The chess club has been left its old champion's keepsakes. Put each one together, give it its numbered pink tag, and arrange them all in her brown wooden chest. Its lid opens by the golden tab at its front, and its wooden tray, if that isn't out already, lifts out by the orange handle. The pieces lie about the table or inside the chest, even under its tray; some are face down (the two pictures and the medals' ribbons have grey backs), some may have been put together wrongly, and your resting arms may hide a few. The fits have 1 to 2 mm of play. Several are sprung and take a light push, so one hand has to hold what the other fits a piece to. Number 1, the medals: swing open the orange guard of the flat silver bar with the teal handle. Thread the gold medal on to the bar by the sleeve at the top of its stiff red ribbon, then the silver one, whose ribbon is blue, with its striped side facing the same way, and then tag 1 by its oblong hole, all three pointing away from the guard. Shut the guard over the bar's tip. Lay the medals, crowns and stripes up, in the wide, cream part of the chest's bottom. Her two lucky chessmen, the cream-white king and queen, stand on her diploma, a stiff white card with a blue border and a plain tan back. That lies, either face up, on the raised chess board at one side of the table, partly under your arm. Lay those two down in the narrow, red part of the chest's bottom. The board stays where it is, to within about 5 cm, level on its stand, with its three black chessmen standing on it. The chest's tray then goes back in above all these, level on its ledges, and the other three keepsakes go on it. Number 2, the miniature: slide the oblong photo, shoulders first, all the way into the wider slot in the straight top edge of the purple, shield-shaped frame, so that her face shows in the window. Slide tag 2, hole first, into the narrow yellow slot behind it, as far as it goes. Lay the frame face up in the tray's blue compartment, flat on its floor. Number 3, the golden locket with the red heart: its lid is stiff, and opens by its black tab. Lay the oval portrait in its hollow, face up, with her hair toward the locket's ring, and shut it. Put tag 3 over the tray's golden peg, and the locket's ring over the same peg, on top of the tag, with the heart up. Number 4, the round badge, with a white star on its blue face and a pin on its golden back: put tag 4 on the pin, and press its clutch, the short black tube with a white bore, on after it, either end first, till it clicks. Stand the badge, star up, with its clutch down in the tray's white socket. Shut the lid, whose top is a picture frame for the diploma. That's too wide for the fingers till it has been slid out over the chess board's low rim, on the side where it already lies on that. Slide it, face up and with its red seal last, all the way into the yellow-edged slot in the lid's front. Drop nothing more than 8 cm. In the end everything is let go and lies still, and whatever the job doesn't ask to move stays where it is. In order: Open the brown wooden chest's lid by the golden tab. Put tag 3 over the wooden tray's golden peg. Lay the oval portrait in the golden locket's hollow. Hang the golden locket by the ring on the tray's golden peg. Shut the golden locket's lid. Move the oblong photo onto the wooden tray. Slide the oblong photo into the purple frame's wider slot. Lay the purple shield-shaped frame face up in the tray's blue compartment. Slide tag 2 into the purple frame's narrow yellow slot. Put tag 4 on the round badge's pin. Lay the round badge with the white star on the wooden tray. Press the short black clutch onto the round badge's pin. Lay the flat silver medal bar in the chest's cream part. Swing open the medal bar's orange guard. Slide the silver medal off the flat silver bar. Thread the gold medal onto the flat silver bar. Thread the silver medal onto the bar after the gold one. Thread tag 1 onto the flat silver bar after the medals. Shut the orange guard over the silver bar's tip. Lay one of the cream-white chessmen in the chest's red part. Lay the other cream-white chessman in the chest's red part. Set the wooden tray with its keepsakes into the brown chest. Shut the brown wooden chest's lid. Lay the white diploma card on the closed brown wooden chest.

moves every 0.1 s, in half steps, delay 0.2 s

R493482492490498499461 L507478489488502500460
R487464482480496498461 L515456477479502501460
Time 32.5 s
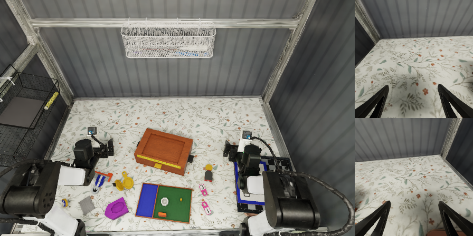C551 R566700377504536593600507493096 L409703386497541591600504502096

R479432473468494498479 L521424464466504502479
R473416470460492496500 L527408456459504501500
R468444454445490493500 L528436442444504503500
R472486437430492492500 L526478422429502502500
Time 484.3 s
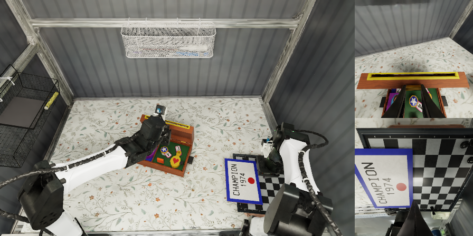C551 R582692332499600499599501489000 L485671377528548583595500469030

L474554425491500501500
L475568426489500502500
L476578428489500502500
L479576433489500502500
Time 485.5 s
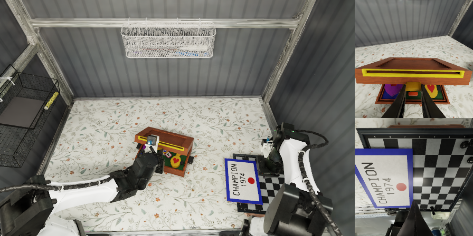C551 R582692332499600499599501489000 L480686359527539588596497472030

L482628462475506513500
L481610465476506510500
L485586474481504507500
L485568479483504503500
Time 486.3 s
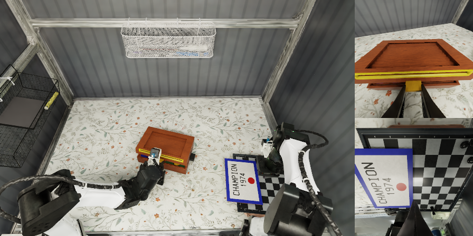C551 R582692332499600499599501489000 L479702355526545585595501470030

L489554481487502501500
L489544481487504498500
L490536483487504498500
L490532483487504498500
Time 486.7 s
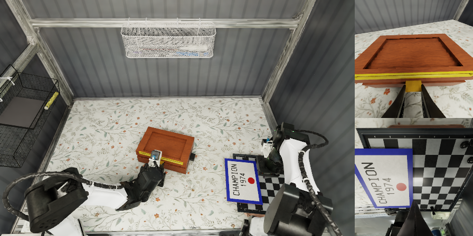C551 R582692332499600499599501489000 L479706355526546585595502470030

L490532483487504498500
L490532483487504498500
L490532483487504498500
L490532483488502500500
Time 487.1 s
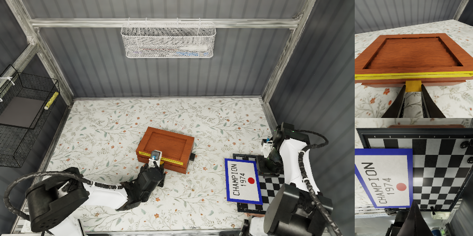C551 R582692332499600499599501489000 L479706355526546585595501470030

L491528485489502502500
L492526486490502503500
L493522488492500502500
L491518489493500504500
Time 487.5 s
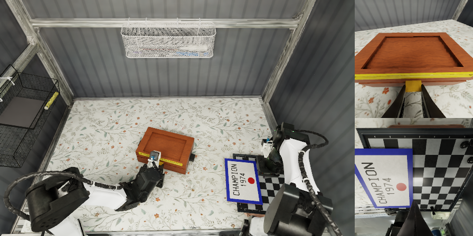C551 R582692332499600499599501489000 L479707354528547584595499469030

L491516493495498503500
L492512495496498505500
L492510495498498504500
L494508497499498505500
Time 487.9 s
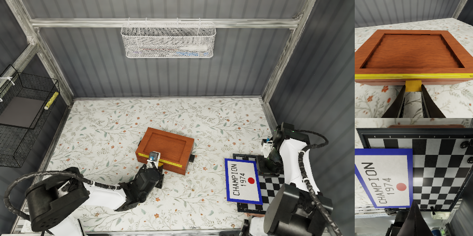C551 R582692332499600499599501489000 L478709354528549583595497469030

L494506497499498505500
L494506497500498507500
L495504499501498506500
L495504499501498506500
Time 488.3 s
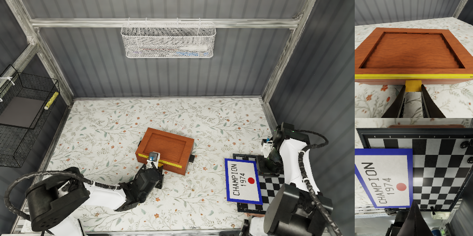C551 R582692332499600499599501489000 L478709354529550582595497469030

R500500500500500500540 L495504499501498506521
R500500500500500500540 L493504500501498506521
R501500502500500500524 L496494505507498508513
L505470516513498502500
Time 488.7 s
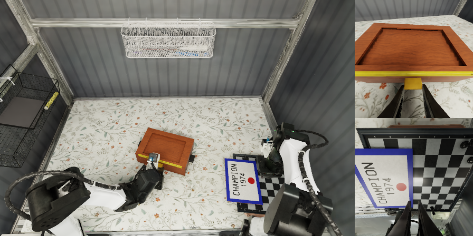C551 R582692332499600499599501489040 L477714351528555579595497468049

L507464519515498498500
L507464519515498498500
R490494503501504509500 L505458509514498496500
R481486507501510518500 L501452495511498496500
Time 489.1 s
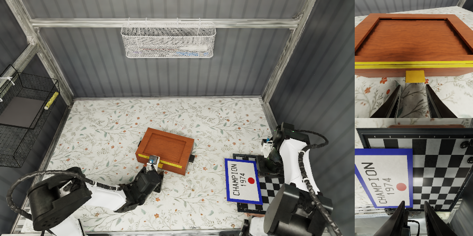C551 R582692332499600499599501489040 L476714351527555579595499468050

R468476509504516530500 L500444477509498495500
R460468512505522539500 L493446465
R453464511504526546500 L498460466511506507500
R446462511505526551500 L508476474519512517500
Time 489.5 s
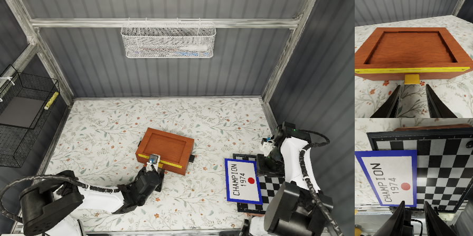C551 R580690334489599501598511484040 L479705349530549582594498467050

R444462512504526554500 L519490482528520523500
R442460511504526554500 L532488488534524526500
R441458514504526554500 L542482492539526526500
R441456514505528555500 L548474495542528524500
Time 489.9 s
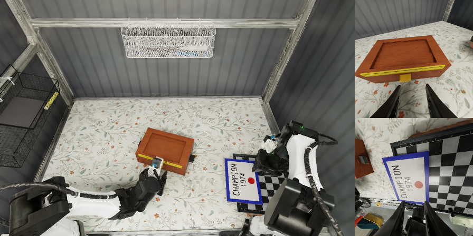C551 R573686335468594506591533473040 L482701345534542584591509459050

R442454516505528555500 L551468495543530521500
R442452516503528556500 L551466495543530518500
R443452518504528558500 L554466493543530518500
R443450518504528558500 L557466490543532518500
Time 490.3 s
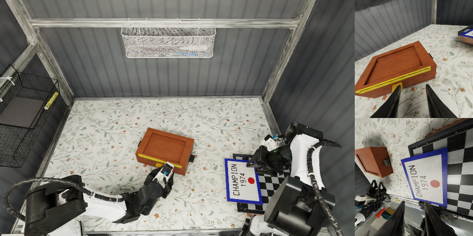C551 R566681337448584513577553464040 L490699344542530586581530450050

R443450518504528558500 L562466487543536518500
R441452514502528559500 L566462486542538517500
R442452511503528561500 L571460486544538516500
R444450512505530560500 L575460486543540514500
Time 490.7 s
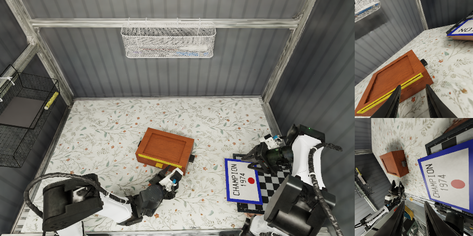C551 R560676340432570522557570457040 L497697343550520584569550447050

R445444514507530559500 L574462484543540514500
R447442517509530558500 L573466482543542514500
R449440521510530557500 L570470482543540514500
R450442522510530557500 L570472482544542516500
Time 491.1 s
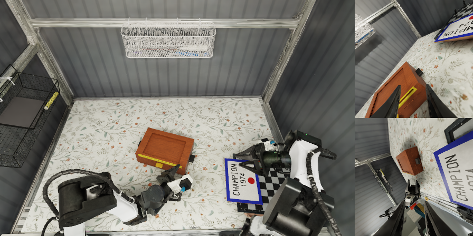C551 R552671341420551533532581451040 L506695342562511578553567448050

R465452519509520543500 L569476480544540516500
R480460517508512530500 L567476484546540515500
R494470517507506519500 L566482482543540514500
R494480510505502513500 L564486483544540516500
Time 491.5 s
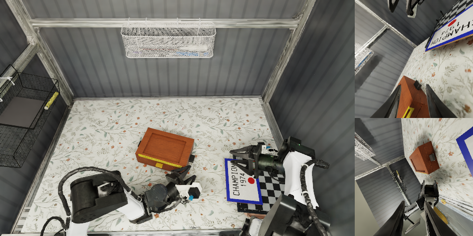C551 R547667342417535544510586450040 L516694340574505567536582455050

R494484506504500511500 L563488481544542516500
R495486503505500509500 L562490479544542516500
R495490503504500507500 L561494478542542517500
R497494502 L562498475542542517500
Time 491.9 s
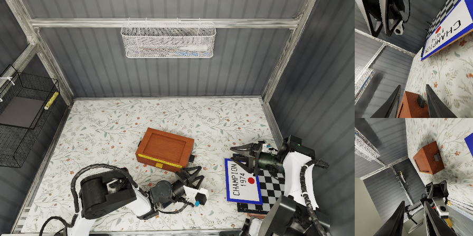C551 R546665344416531545506587451040 L525694339584501555520592467050

L558504477541540518500
L551514479535536519500
L540518481527530519500
L528516484517524513500
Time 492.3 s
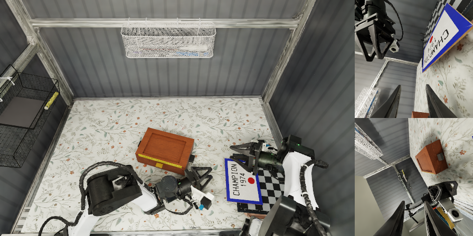C551 R546664344415528545504588452040 L534693337591498540509598484050

L521516485513520511500
L521516488512518509500
L521516492512518509500
L522514494512518509500
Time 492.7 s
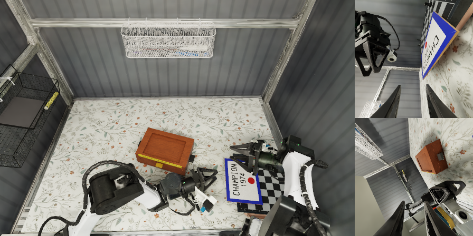C551 R546664344415528545504588452040 L537694335594501533502600493050

L519514493512518509500
L519514493510516508500
L512514493506514506500
L508514493502512503500
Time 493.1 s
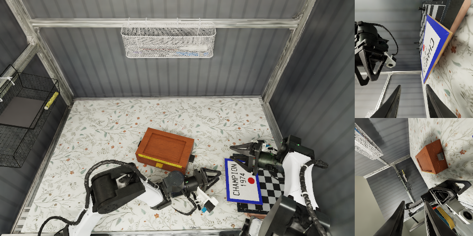C551 R546664344415528545504588452040 L540694335596502528498600501050

L502512496499510503500
L503510498498508501500
L502506499498506501500
L502506499498506501500
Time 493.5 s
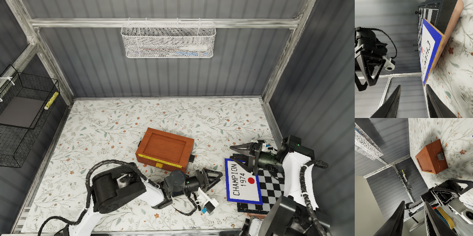C551 R546664344415528545504588452040 L541695334597503526496600503050

L502506499
L502504499
hold
hold
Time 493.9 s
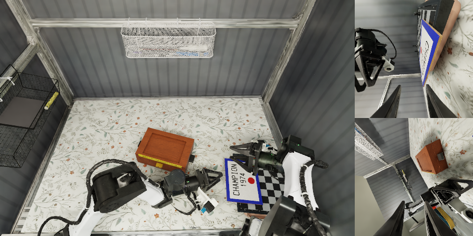C551 R546664344415528545504588452040 L541696334597504524496600502050

hold
hold
hold
L502514499496498498495
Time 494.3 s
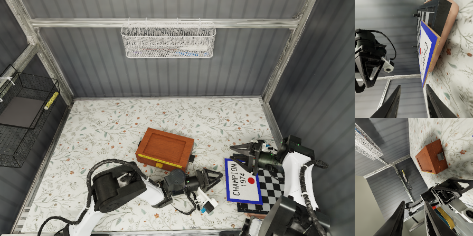C551 R546664344415528545504588452040 L541696334597504523495600502050

L503526498495498499495
L505538497494496497500
L505536497494496494500
L512518500497496490500
L520502502498496489500
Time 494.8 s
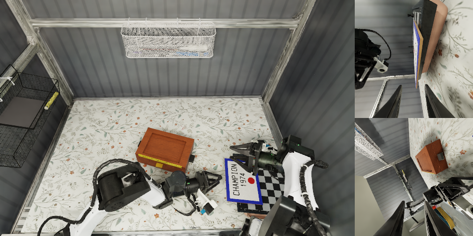C551 R546664344415528545504588452040 L541704334597508523493600499046

L530486503501496490500
L535480505501496490500
L534484503500498493500
L530496503
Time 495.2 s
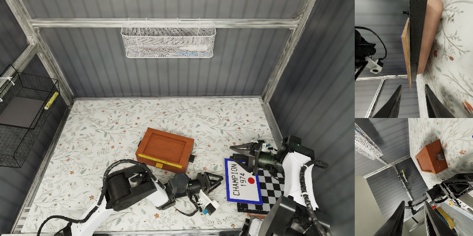C551 R546664344416528545504588452040 L545705335597504524496600499046

L523508503
L516512500
L513510499
L515508498
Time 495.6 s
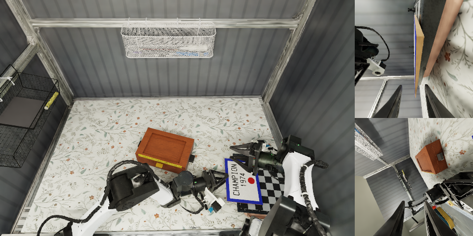C551 R546664344416529545504588452040 L549704337597502524498600499046

L518506499
L520506498
L515506498
L510508497
